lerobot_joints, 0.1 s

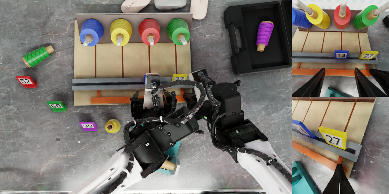R joints 15 95 43 -4 -16 3, 346 -161 33, 45 40 -80, 37 -90 -24, 0. L joints -57 118 87 -32 -37 -48, 349 -39 96, 71 4 -70, 5 -100 -1, 68. Camera 278 -4 719, 10 -3 -99, 0 -100 3
{"right_j1.pos": 15.1, "right_j2.pos": 94.7, "right_j3.pos": 43.0, "right_j4.pos": -4.0, "right_j5.pos": -15.6, "right_j6.pos": 3.1, "right_grip.pos": 0, "left_j1.pos": -57.2, "left_j2.pos": 117.9, "left_j3.pos": 87.4, "left_j4.pos": -31.6, "left_j5.pos": -37.0, "left_j6.pos": -48.3, "left_grip.pos": 75}

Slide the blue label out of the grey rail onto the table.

{"right_j1.pos": 15.1, "right_j2.pos": 95.1, "right_j3.pos": 43.2, "right_j4.pos": -5.3, "right_j5.pos": -15.3, "right_j6.pos": 3.2, "right_grip.pos": 0, "left_j1.pos": -54.8, "left_j2.pos": 121.1, "left_j3.pos": 89.2, "left_j4.pos": -28.0, "left_j5.pos": -34.8, "left_j6.pos": -44.9, "left_grip.pos": 74}
